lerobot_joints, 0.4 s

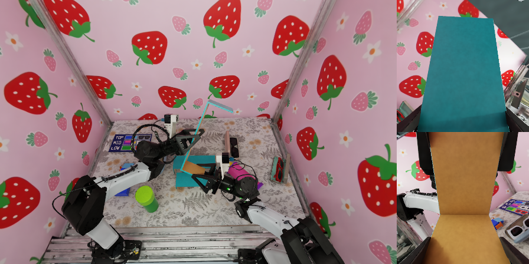R joints 32 77 26 68 -42 45, 239 -26 292, 26 94 23, 83 -10 -54, 80. L joints -32 97 63 69 42 -64, 321 -26 414, 17 -89 43, -81 13 57, 79. Camera -77 -64 900, 64 6 -76, 7 -100 -2
{"right_j1.pos": 32.4, "right_j2.pos": 77.0, "right_j3.pos": 25.9, "right_j4.pos": 68.2, "right_j5.pos": -41.9, "right_j6.pos": 45.2, "right_grip.pos": 83, "left_j1.pos": -32.4, "left_j2.pos": 96.7, "left_j3.pos": 62.9, "left_j4.pos": 69.5, "left_j5.pos": 41.9, "left_j6.pos": -64.3, "left_grip.pos": 83}

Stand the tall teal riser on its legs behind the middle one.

{"right_j1.pos": 32.4, "right_j2.pos": 77.0, "right_j3.pos": 25.9, "right_j4.pos": 68.3, "right_j5.pos": -41.9, "right_j6.pos": 45.3, "right_grip.pos": 46, "left_j1.pos": -32.5, "left_j2.pos": 96.6, "left_j3.pos": 62.9, "left_j4.pos": 69.2, "left_j5.pos": 41.8, "left_j6.pos": -64.2, "left_grip.pos": 39}
